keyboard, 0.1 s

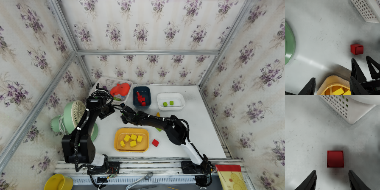R -126 828 475, -41 73 55, 80 0 60, 50. L -234 724 429, 0 97 26, 84 -15 53, 52. Camera 889, 1 77 64, 100 -1 0

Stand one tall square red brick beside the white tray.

R> a3 f4 w2 x1 L> x1
